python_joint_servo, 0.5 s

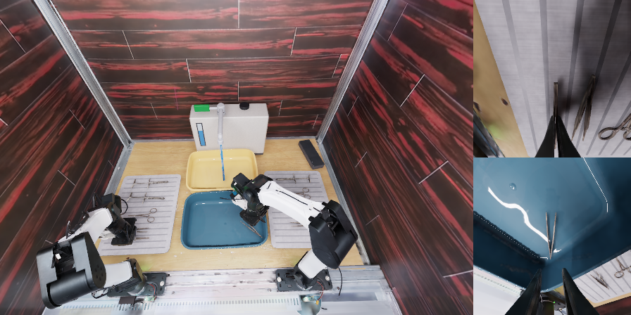R joints 40 90 66 -66 0 -5, 200 -131 100, -2 -1 -100, 71 -70 -1, 28. L joints 21 74 34 -50 1 -69, 165 368 28, 0 -1 -100, 100 1 0, 4. Camera -125 -57 894, 63 -1 -77, -3 -100 0
right.servo_j([0.704, 1.576, 1.146, -1.155, 0.002, -0.081])
right.gripper.move(0.028)
left.servo_j([0.364, 1.297, 0.598, -0.868, 0.012, -1.206])
left.gripper.move(0.004)

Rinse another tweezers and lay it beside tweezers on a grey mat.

right.servo_j([0.705, 1.576, 1.147, -1.148, 0.002, -0.069])
left.servo_j([0.370, 1.286, 0.569, -0.855, -0.011, -1.196])
left.gripper.move(0.000)
